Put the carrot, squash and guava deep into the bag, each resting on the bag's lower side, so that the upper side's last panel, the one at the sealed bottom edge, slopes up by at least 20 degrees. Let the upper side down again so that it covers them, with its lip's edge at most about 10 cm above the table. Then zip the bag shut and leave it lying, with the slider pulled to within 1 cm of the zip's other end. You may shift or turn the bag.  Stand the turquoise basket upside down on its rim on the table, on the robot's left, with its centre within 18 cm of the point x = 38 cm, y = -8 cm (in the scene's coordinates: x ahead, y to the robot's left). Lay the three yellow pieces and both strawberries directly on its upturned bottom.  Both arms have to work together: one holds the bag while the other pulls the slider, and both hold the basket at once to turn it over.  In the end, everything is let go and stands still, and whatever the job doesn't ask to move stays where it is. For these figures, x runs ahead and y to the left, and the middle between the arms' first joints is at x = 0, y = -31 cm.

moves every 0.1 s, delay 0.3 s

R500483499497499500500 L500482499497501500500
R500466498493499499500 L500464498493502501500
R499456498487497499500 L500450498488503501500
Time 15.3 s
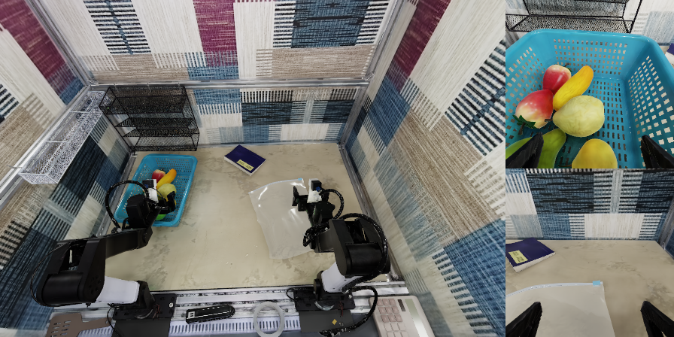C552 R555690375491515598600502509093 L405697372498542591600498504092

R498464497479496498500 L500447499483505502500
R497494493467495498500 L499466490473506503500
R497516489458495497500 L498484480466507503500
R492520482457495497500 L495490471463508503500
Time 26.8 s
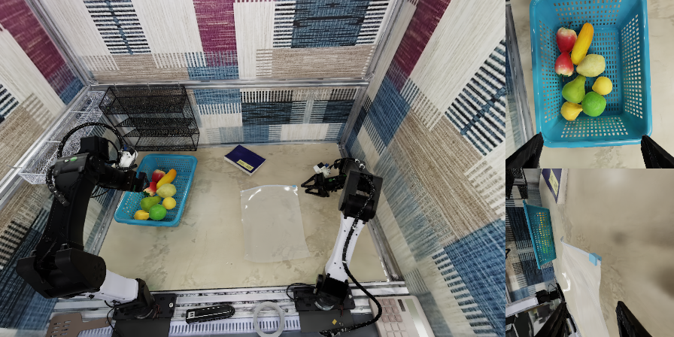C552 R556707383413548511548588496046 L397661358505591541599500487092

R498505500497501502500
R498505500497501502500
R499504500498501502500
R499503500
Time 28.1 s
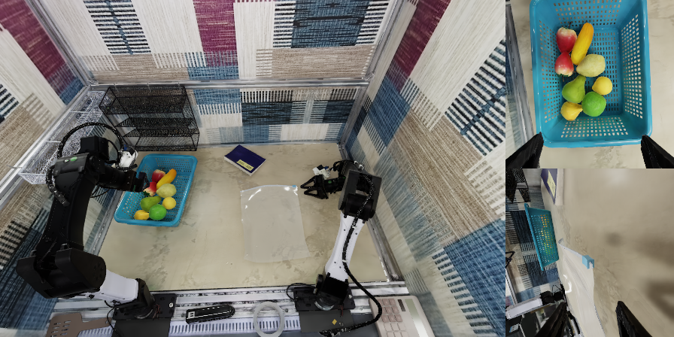C552 R555711382412545511544589491046 L397661358505591541599500487092

R489495508504500499500
R492493507504500498500
R492493505504500497500
R490494505505499496500
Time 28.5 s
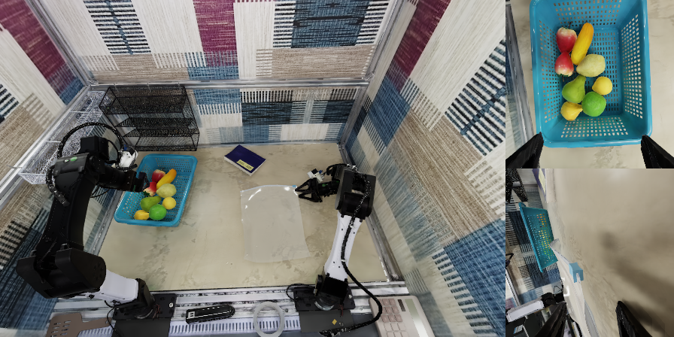C552 R550714382411544510543590488046 L397661358505591541599500487092

R489495505505498495500
R489495505505498495500
R491495504504498494500
R494495503504498494500
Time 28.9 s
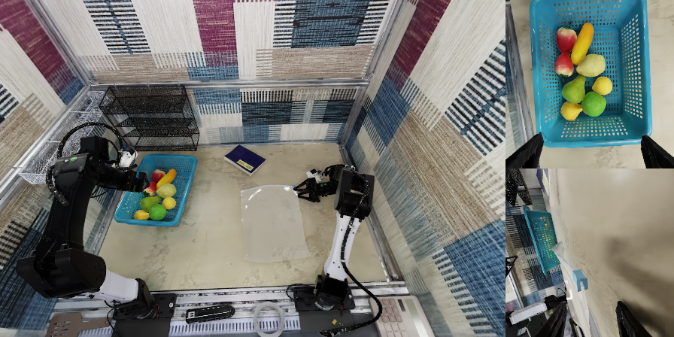C552 R547714383410542511541591488046 L397661358505591541599500487092

R497495503504498494500
R499495502504498494460
R500495502504498494460
R500495502504498494474
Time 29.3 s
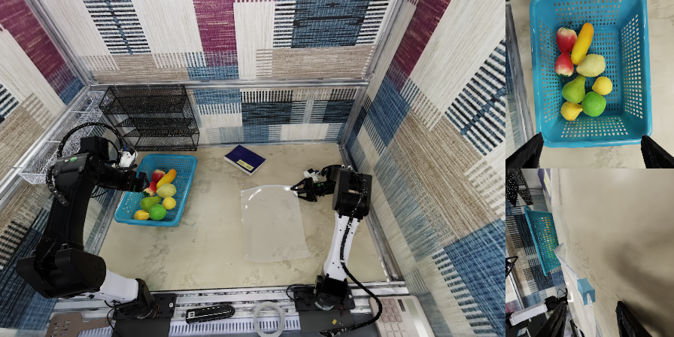C552 R545714384410541512540591488046 L397661358505591541599500487092

R500494502504498494488
R500494502504498494488
R501495502503498495488
R501498501502499497490
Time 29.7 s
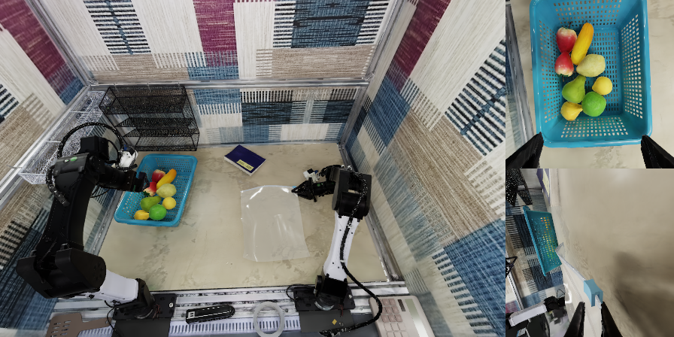C552 R544714384410542512541590488014 L397661358505591541599500487092

R502502500
R502502500
R502502500
R502502500
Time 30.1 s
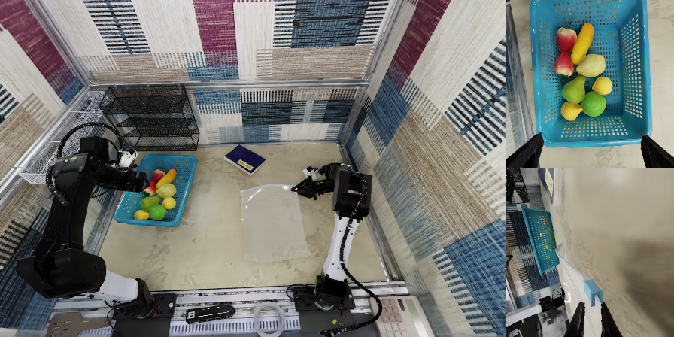C552 R544712384411545512544589492014 L397661358505591541599500487092

R501502500
R501502500
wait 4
R504484499502506502490
R507467499503512506490
R509451499505517509490
R512438504507521514490
R511432507508523517490
R509430507508522521490
R507434509513513516490
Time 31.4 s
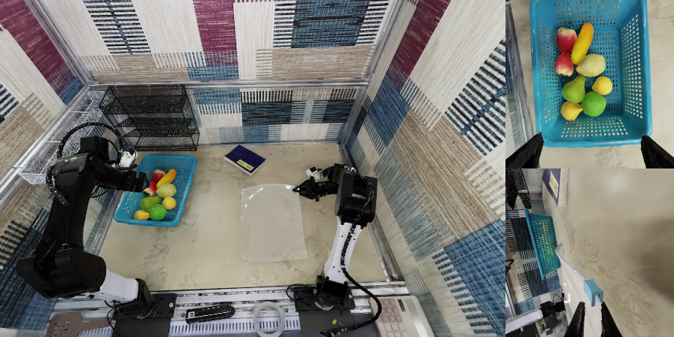C552 R547705381414546523545589489014 L397661358505591541599500487092

R507436511519504509490
R506440510523497502490
R505443505523493499490
R504441503526491496490
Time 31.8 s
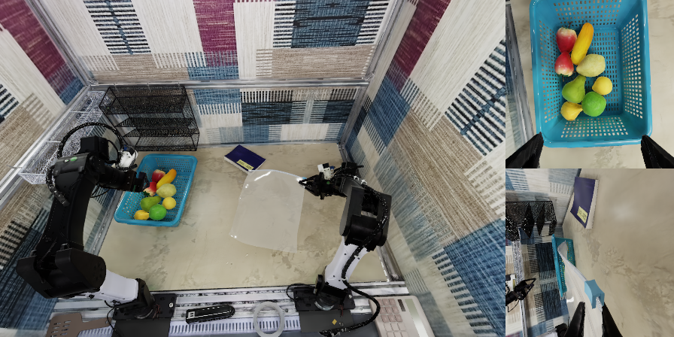C552 R551689383419538544538592490013 L397661358505591541599500487092

R504441500526491495490
R503443496526490495490
R503444496525490494490
R503437496525490494490
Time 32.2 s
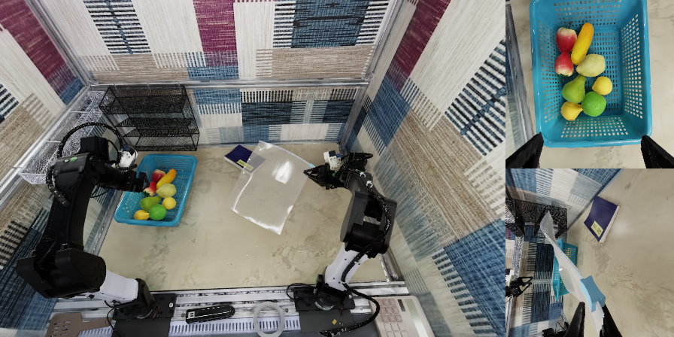C552 R554677386421536549547588511013 L397661358505591541599500487092

R502429495525490494490
R501424494525490494490
R501424493525490494490
R501430492524490494490
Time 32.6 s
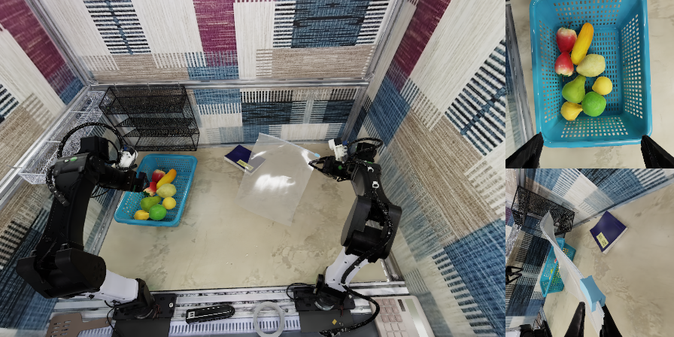C552 R558663388423535553557576532013 L397661358505591541599500487092

R500436491523490494490
R500443491522490494490
R501448493522489495490
R502456495521489495490
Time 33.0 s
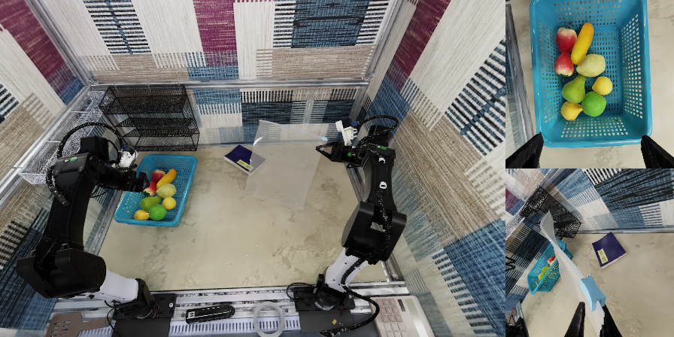C552 R560645389425534557564558550013 L397661358505591541599500487092

R503464497521489495490
R504474499519489495490
R504477499520489495490
R504479500521489495490
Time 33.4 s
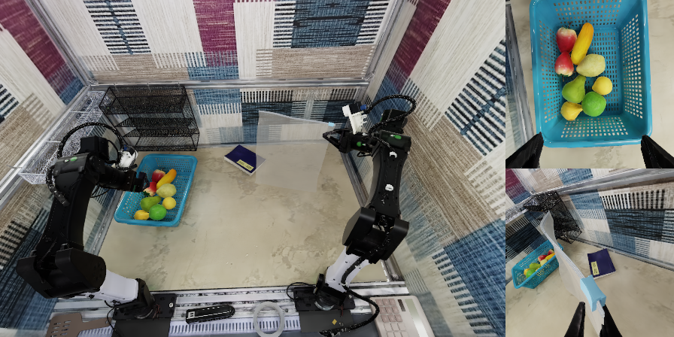C552 R562628388426531560568533566013 L397661358505591541599500487092

R503481499521489495490
R501485499531486486490
R499489499540482477490
R497492499547480470490
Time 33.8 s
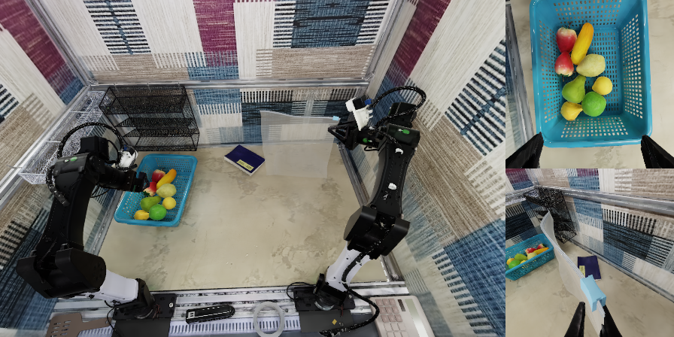C552 R565622388427528562567508574013 L397661358505591541599500487092

R497493499552478466490
R497493499539483477490
R497493499525487488490
R497494499513491498490
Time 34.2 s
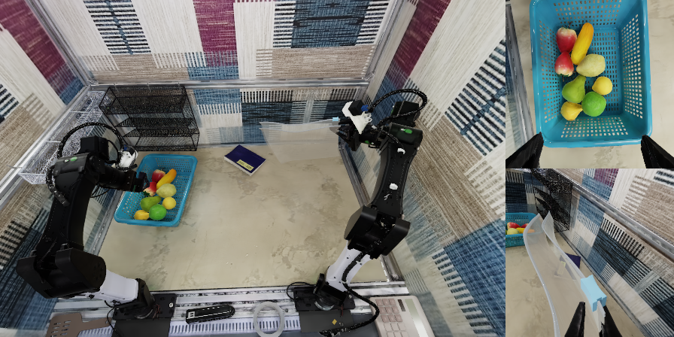C552 R566621388427527563550459576013 L397661358505591541599500487092

R497494499507492503490
R497494499491497517490
R497494499476502529490
R497495499463506538490
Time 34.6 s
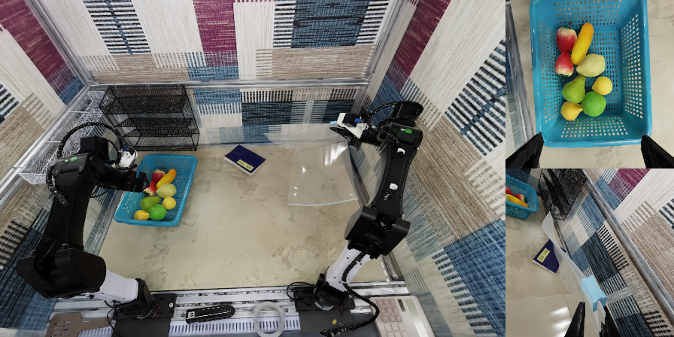C552 R566621388427526563537438569013 L397661358505591541599500487092

R497494499457509543490
R497495498453510546490
R497495498451510548490
R497495498451510548490
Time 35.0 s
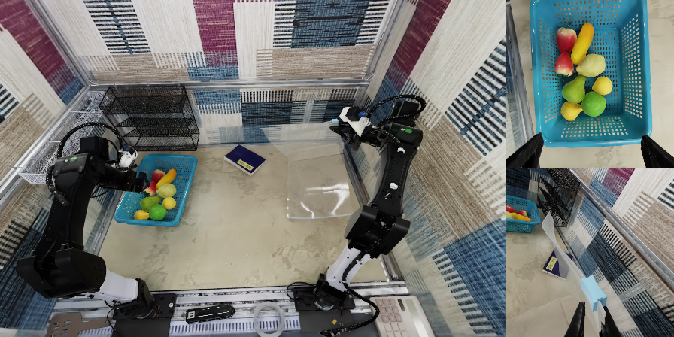C552 R566620388426525562553466578013 L397661358505591541599500487092

R497495498451510548490
R497495498451511548490
R497495498450511548490
R497496498450511548490
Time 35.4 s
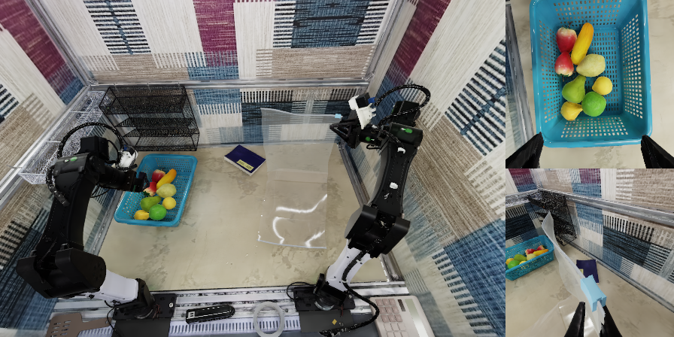C552 R566620389426526562567524571013 L397661358505591541599500487092

R497495498451510548490
R494510496461506537490
R491525494471502526490
R488537492480498517490
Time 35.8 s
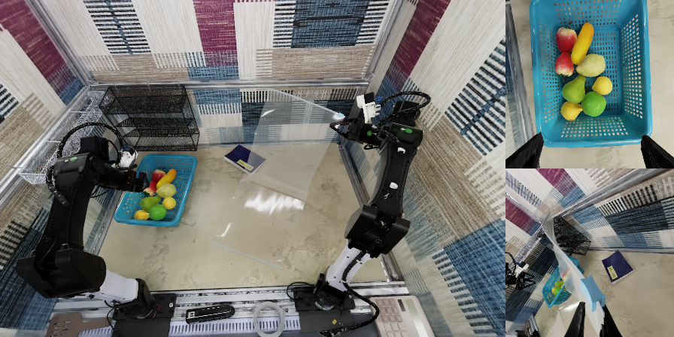C552 R566620389425526562559569542013 L397661358505591541599500487092

R485536489486497512490
R484529487492496507490
R483525487495496505490
R483525489497496503490
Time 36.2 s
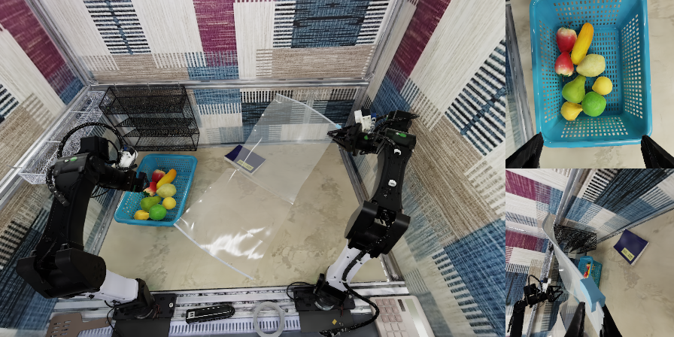C552 R566633389423529558542590511013 L397661358505591541599500487092

R485529490496496503490
R486531492496496502490
R486531493496496502490
R486533492496496503490
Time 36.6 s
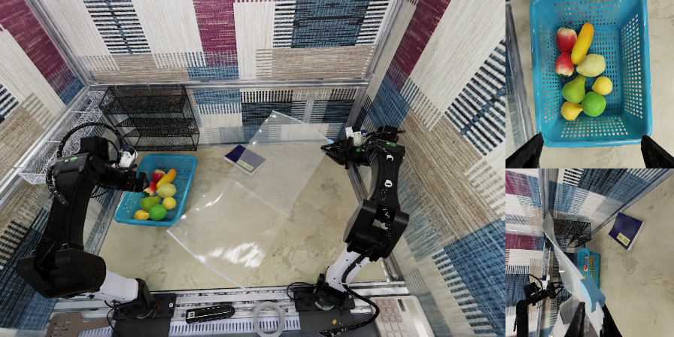C552 R562648385421533552538593499013 L397661358505591541599500487092

R486534493496496503490
R486535493496496503490
R487535494495496503490
R487538495494497504490
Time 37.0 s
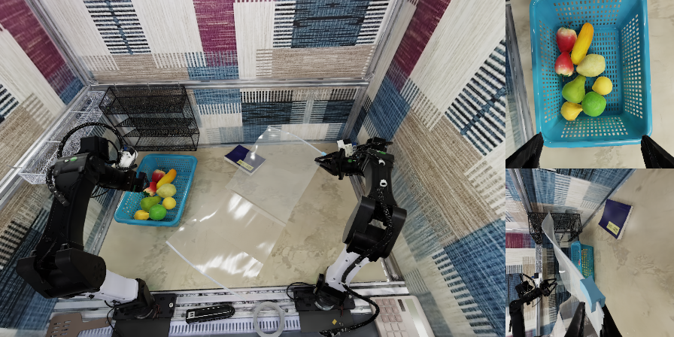C552 R559662382420537547537592491013 L397661358505591541599500487092

R488541496493497504490
R487546496492497505490
R488546497491497505490
R490546498494498503490
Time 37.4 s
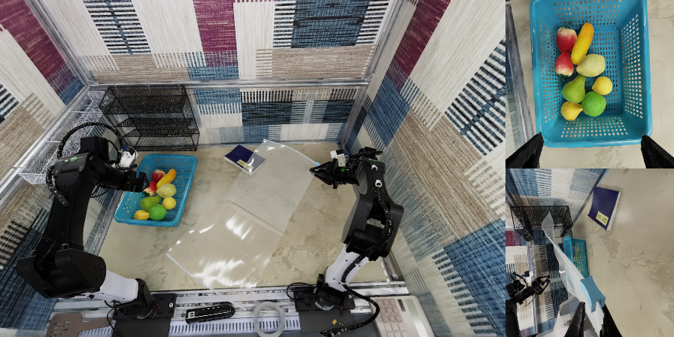C552 R556673379419540542538591486013 L397661358505591541599500487092

R493545500496498501490
R495537501498499500490
R496538502499499499490
R496537502500499499490
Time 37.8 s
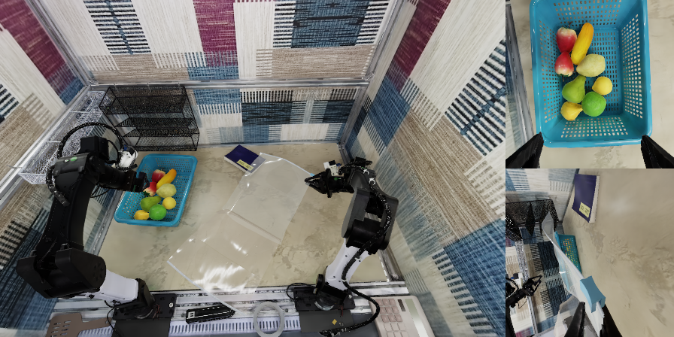C552 R554688377418544537539590479013 L397661358505591541599500487092

R496536501499499499490
R496526501
R496521501
R495518501500499502490
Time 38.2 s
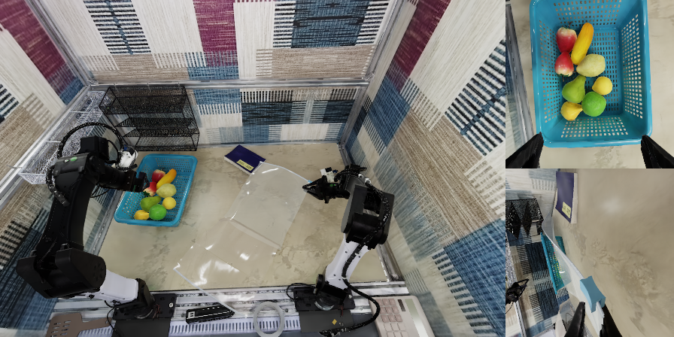C552 R554699377420548536543588478013 L397661358505591541599500487092

R494519500
R494519500500499501490
R495518501
R496517502502498499490
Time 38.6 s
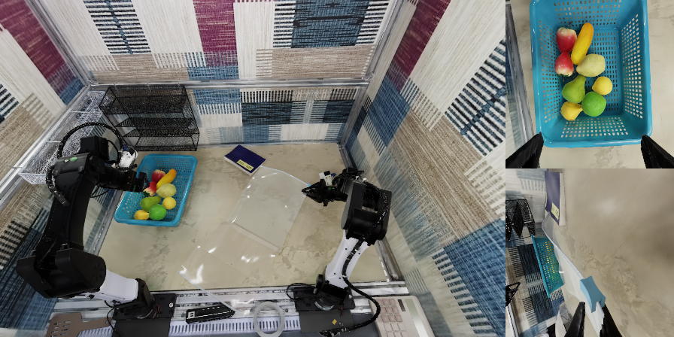C552 R554705377421550536544587476013 L397661358505591541599500487092

R497518503502498498490
R498519503503498497490
R498519503503498496490
R499517503504498496490
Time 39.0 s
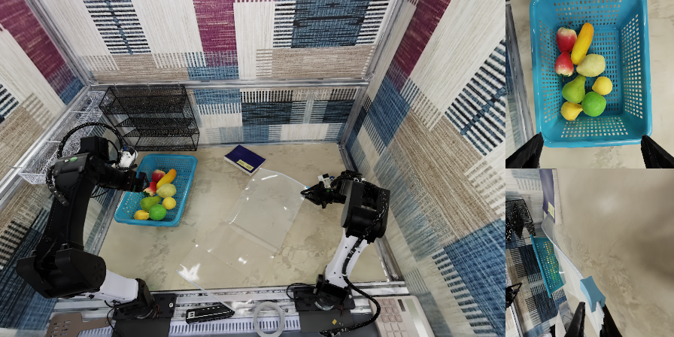C552 R553708377420549535541587473013 L397661358505591541599500487092

R500515504504498495490
R500514504505497495490
R500513504505497495524
R500513504505497495524
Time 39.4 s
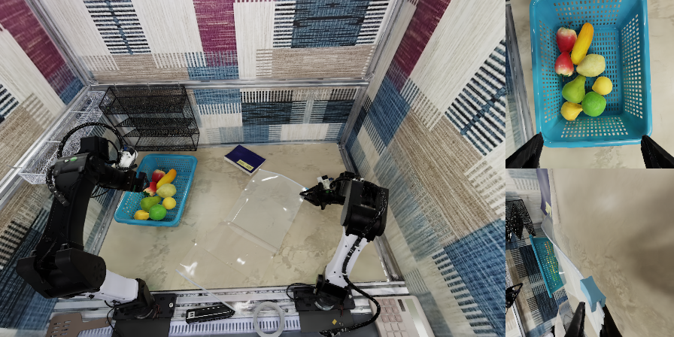C552 R553709376419548534541587472013 L397661358505591541599500487092

R500511504504498496520
R497505500
R496500498499500503500
R496498497498500504500
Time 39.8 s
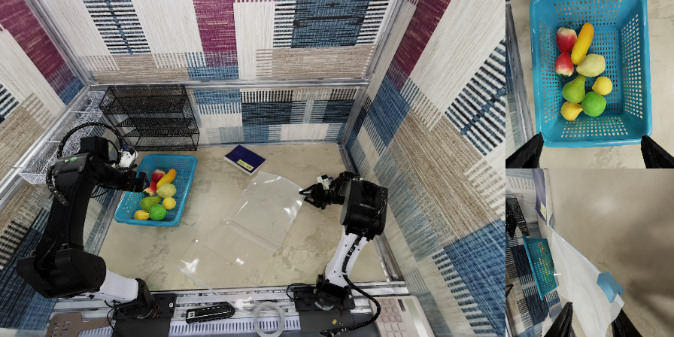C552 R554712378422552535546585477036 L397661358505591541599500487092

R496498497498500504500
R497498497498500504500
R497497497498500504500
R497497498498500504500
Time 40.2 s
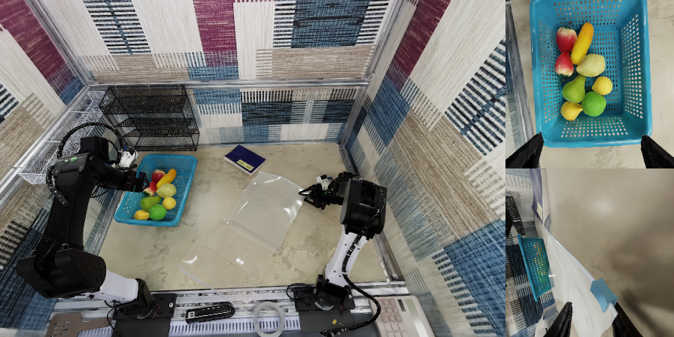C552 R554713378423553535548585479036 L397661358505591541599500487092

R497497498499500503500
R498498499
R499498500
hold
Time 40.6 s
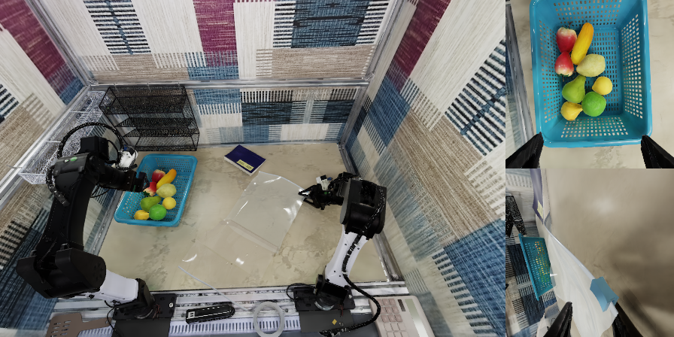C552 R553713377421551535546586478036 L397661358505591541599500487092

hold
R510496496
R519493492
R525490490
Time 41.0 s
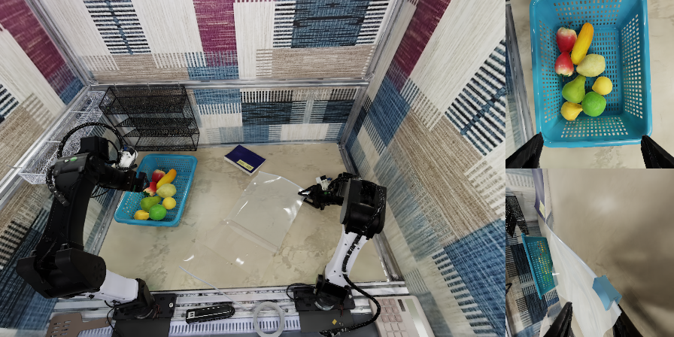C552 R553713377421551534545586477036 L397661358505591541599500487092

R532487491
R523484493506495493500
R512483494510490488500
R505482494513486484500
